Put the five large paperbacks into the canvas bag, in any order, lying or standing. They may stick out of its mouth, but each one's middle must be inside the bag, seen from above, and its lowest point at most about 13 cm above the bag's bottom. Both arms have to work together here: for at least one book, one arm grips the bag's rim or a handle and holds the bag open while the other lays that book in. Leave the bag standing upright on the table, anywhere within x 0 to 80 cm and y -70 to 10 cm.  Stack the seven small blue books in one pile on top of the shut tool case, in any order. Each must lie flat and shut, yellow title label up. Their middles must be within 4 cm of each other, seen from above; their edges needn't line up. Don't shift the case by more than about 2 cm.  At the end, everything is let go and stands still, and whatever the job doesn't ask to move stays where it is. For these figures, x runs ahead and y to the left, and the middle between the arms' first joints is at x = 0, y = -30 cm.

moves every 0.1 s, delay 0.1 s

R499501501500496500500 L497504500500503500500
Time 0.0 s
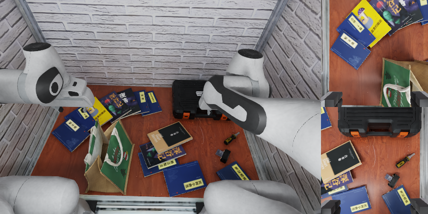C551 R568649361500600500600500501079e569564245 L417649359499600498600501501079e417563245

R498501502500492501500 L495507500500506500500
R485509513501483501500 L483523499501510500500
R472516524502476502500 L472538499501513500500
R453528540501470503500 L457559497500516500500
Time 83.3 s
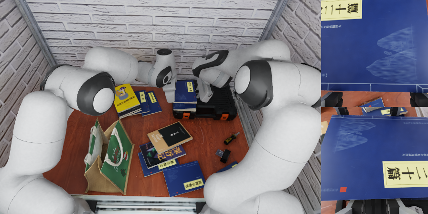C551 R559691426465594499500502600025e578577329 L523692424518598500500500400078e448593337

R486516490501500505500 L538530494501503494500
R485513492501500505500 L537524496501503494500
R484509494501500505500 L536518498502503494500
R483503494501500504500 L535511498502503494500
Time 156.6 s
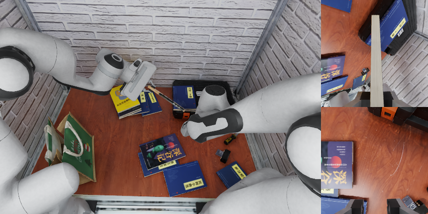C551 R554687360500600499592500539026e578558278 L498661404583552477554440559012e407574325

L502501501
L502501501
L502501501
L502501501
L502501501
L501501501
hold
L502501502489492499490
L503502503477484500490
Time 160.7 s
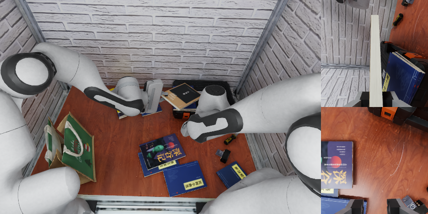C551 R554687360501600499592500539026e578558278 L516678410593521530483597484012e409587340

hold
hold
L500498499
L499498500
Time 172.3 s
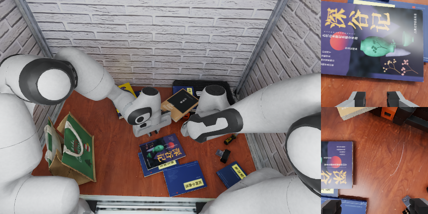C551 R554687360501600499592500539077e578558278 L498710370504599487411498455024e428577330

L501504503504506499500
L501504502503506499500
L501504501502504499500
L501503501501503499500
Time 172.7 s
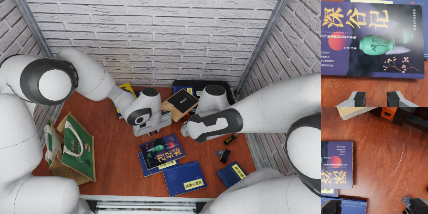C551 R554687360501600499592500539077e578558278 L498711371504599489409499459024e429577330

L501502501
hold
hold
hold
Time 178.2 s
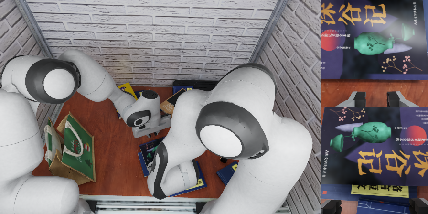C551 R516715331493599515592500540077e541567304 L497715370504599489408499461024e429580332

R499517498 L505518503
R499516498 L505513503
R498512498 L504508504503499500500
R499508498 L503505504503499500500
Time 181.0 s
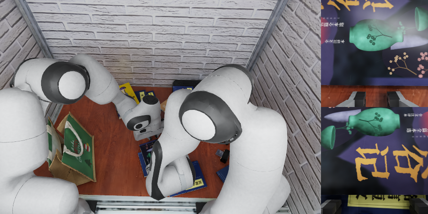C551 R514722331493599514593501538077e536574314 L498722371504599491408500462024e432584336

R502503502
R502503502
R502503502
R502503502
R502503502
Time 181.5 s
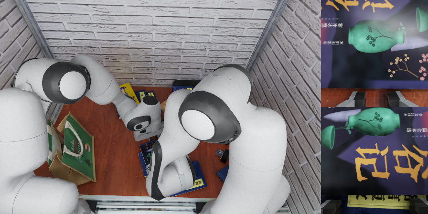C551 R514722332493599514593501538077e536574314 L498723370504599490408500462024e433585336

R502503502
R502502502
R502501502
R502500502 L500499500
R502500502 L501499498
R502500502 L502499496
R502500502 L502499494
R502500502 L503499492
R502500502 L503499491
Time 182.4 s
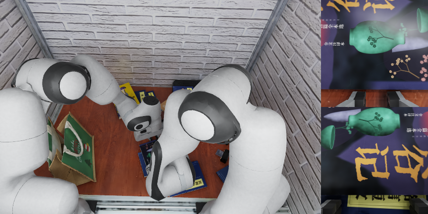C551 R515722332493599514592501538077e536574314 L499722370504599490407500462024e433585336

R502500502 L502500491
R502500502 L501500490
R502500502 L500500489
R500499506 L501500487499500500500
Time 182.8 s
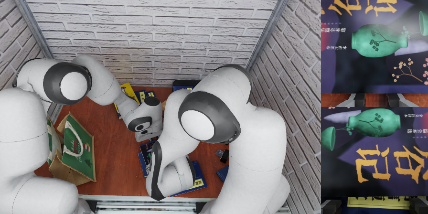C551 R515722332493599514592501538077e536574314 L500722369504599491407500462024e433585336

R498498511502501500500 L502500485
R496496514 L503500482498501500500
R495495517502501501500 L503499480
R493494519503501501500 L505499476497501500500
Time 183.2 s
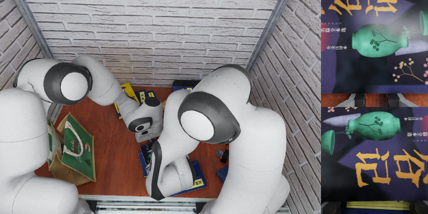C551 R515722332493599514593501538077e536574314 L500723369504599491407500462024e434585336

R491492522503502502500 L507498472497502500500
R491492522503502502500 L507498472497502500500
R491492522503502502500 L507498472497502500500
R491488522504501502500 L506494472497502500500
R491485522505501503500 L506491472496502500500
R487482528506499503500 L500488477496499500500
R483479534506496503500 L493485483495497500500
R476478543507492504500 L483485490495493500500
R470478550507489504500 L475486495495490500500
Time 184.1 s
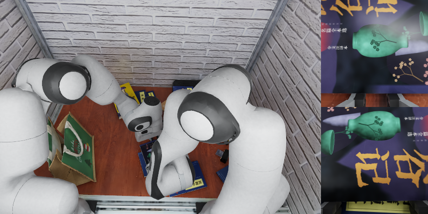C551 R514722333493599515592500539077e536574314 L499722370505599491408501460024e432584336

R466477552507487504500 L470487497494489500500
R465478552507486504500 L470488496494489500500
R465478551507486505500 L471489495494488500500
R465478550507485505500 L472489495494488499500
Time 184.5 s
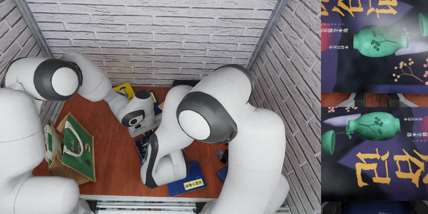C551 R508721343490598517587500549077e536575314 L490720378507599491413502450024e426583337

R465479550506485505500 L474489494494488499500
R465480550506485504500 L476489495494488499500
R464482551506485504500 L477488496494489499500
R464483551506485504500 L478488497494489499500
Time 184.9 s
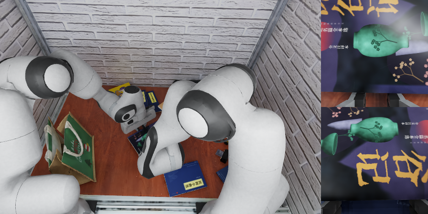C551 R502719351486597519581500558077e536575315 L480720384509599490420501440024e421583337

R464481550505485505500 L480485497494489499500
R464479549505486505500 L482481497494489499500
R468469543505489505500 L490472495494492498500e483483482
R471461537505492505500 L496463492494495498500e484479477
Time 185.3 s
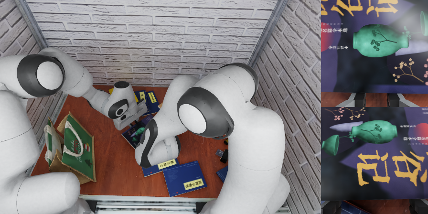C551 R495717362482596519572500569077e538575317 L469718391511599491429502430024e415582335

R474452530505495505500 L502456488494498499500
R476443525505496505500 L505452484494500499500
R478436522505496505500 L507451482494501499500
R480431519506496505500 L508452480494502499500
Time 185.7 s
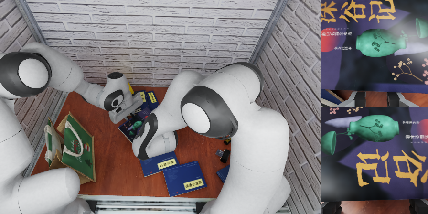C551 R492711368479596519570501571077e540573315 L464708396513599491432502427024e410578331

R480430517506497504500 L508454479493502499500e496476468
R480430515506497504500 L508457478493502499500e495479469
R480435513506498505500 L509462477492501499500
R481439511506499506500 L510468476492501498500
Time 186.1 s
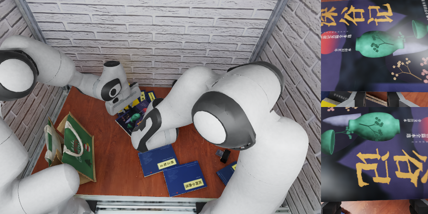C551 R490701371478595521569500573077e544568308 L463695398513599491432502427024e408572324

R482448509506499506500 L512477475492501498500
R484455507505499506500 L514483473492502498500e497492486
R486463505505500505500 L516491472492502498500e497495490
R486469505504500504500 L516496471492502498500
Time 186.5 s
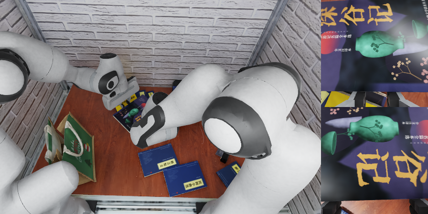C551 R489692373476594523568500573077e547565302 L461687400514599490432502427024e406570319

R487472505504500504500 L516500471493502499500
R487473505503500504500 L517502472493502499500
R488474505503500504500 L517502472493502499500
R488474505503500504500 L517502472493502499500
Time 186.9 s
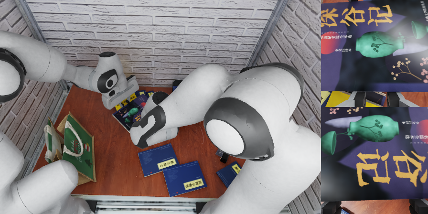C551 R488691372475594523568500573077e548564301 L461685399515598490432503427024e405569319

R488474505503500504500 L517502472493502499500
R487474505503500504500 L517502472493502499500
R491472507503500504500 L521504474493502499500
R494470509503500504500 L525505475493502499500
R504469514503500504500 L535506480493503499500
R514467519503500504500 L545506485493503499500e499514521
R524465524504500504500 L556508491493503499500e501520530
R530463528504501504500 L562511495492503499500
R520464523504501504500 L551513490491503498500
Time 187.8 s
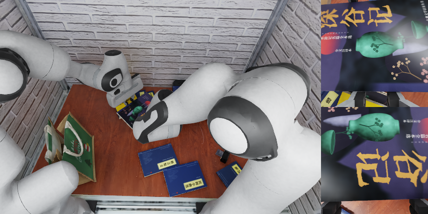C551 R495690375476594523569500573077e550563301 L468684402514599492432504427024e406571322

R520465524504501505500 L551513490490503498500
R520466525505501505500 L552512491491503499500
R512468522505500505500 L544510487491503499500
R517469524505500505500 L549508489492503500500
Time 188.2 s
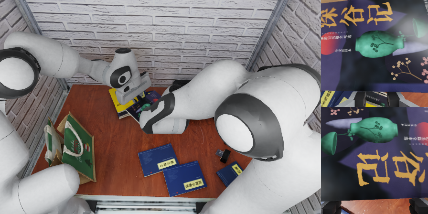C551 R504689379476595523569500572077e553562300 L476685407515598491431504428024e407576328

R520469526504500505500 L553507491492503500500
R513470523504500504500 L546506488492503500500
R517470525504500504500 L550505490492503500500
R519470528504501505500 L553505492492503500500
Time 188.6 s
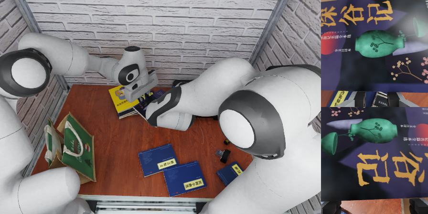C551 R514688384477595523570500572077e556562300 L487685411515598490430503428024e411581335

R512470524504500505500 L545505489493503500500
R516471527504500505500 L550505492493503500500
R519471530504500505500 L553505494493503500500
R511471526504500505500 L544504490493503500500
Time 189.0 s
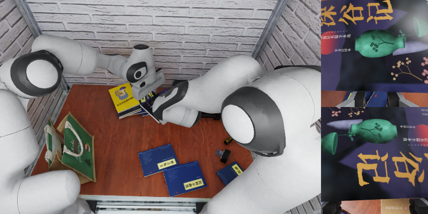C551 R523688387478595523571499571077e558562301 L496686415515598490430503429024e416586339

R515471528504500505500 L549503492493503500500
R515472529505500505500 L550503493493503500500
R510472527505500505500 L544502490493503500500
R510473527504500505500 L545502490493503499500
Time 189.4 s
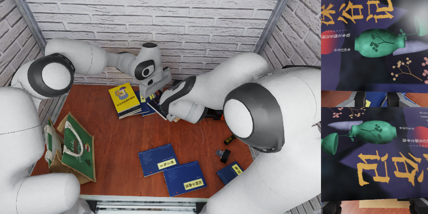C551 R532688392478595524571499570077e560562302 L504686420514598489429503429024e421592344

R507474526504500505500 L542501489494503499500
R505475526504500505500 L540500489494503499500
R502476524504500505500 L537499487494503500500
R499477523504500505500 L534498485494503500500
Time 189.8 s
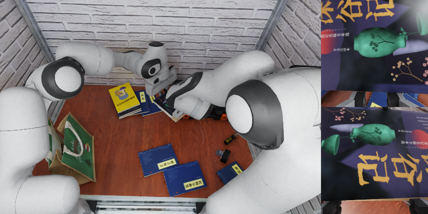C551 R538687395478594524572499570077e561562302 L511687423515598489429503430024e426597347

R497478521504500504500 L532497484494503500500
R495479520503500504500 L530496483494503500500
R495480520503499504500 L529496483494503500500
R494480520503499504500 L529495482494502499500
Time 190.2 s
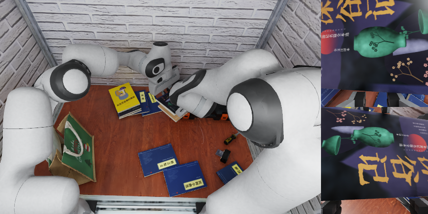C551 R542686397478594525572499569077e562562302 L515688425514598489428502431024e430600348

R493482519503499504500 L529495482494502499500
R493483518503499504500 L528496482494502499500
R490484517503499504500 L525496481494502499500
R488484516503499504500 L523496480494502499500
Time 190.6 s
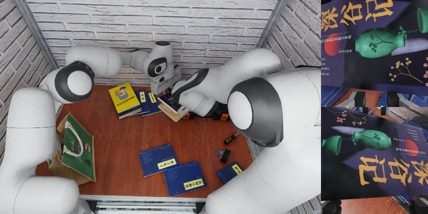C551 R544685398478594525572498569077e563562303 L517688426514598488428502431024e431602349

R486484515503499504500 L522495479494502499500
R485485515502499504500 L521495479494502499500
R485485515502499504500 L521494478494502499500
R485485515502499504500 L521494478495502499500
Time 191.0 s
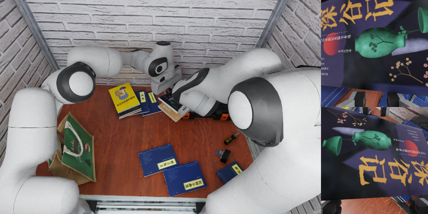C551 R545685398478594525572498569077e563562303 L518688427513598488428501431024e432603349

R485485515502499504500 L521494478495502498500
R485485515502499504500 L521494478495502498500
R485489515503499504500 L521498478495502498500
R486493515503499504500 L521501478495502498500
R486502515503499504500 L521509478495502498500
R485510515503499504500 L521515478495502498500
R484513516503499503500 L521517479495502498500
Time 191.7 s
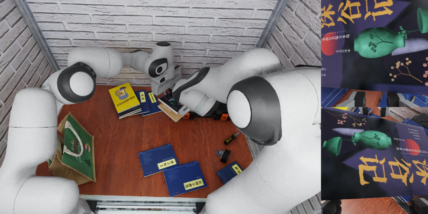C551 R545687398477594525572499569077e562562304 L518690426513598487428500431024e432604349

R484513516503500503500 L521517480496502498500
R484508517503500503500 L521513481496502498500
R484502517503500504500 L522509482496501497500
R484494518504500504500 L522504482496501497500
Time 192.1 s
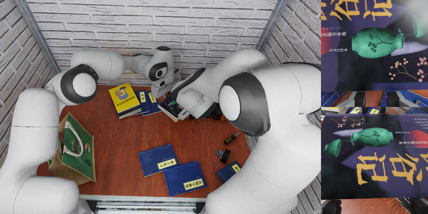C551 R545694398477594524572500569077e560565310 L518695425512598486427499431024e433606350

R485490516504499504500 L521502483496501497500
R490490511504499503500 L513502489497501497500
R495492505503499502500 L506502495497501497500
R499494501502499502500 L501502499497500497500
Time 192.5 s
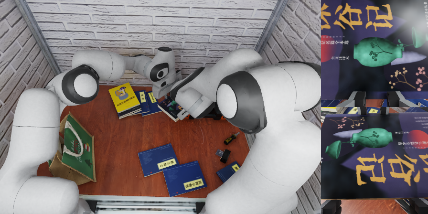C551 R545695399477594525573500569077e560566312 L519695425512598487428500431024e434607350

R499495501502499502500 L501502499497500497500
R500496498 L498502502497500497500
R500497496 L495501505497500497500
R500498494 L493501507497500497500
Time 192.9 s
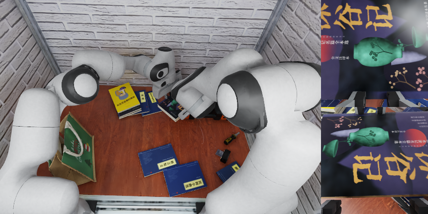C551 R546695399477594526573500568077e560566312 L519696425512598487428500431024e434607350

R501499492 L492501508498500497500
R501499491 L493500507498501498500
R501499490500498501500 L494499507498501498500
R500498490 L497496506498502497500
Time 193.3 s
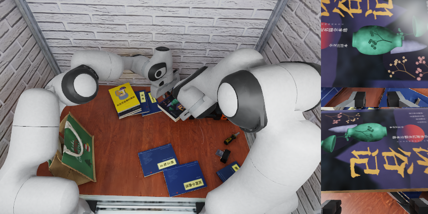C551 R548696398476594526573500568077e561566312 L516697427512598487429499430024e433608351

R498497492 L499494504498502497500
R497496493 L501493501498502497500
R496495495 L502493500498502498500
R496495495 L502493499498503498500
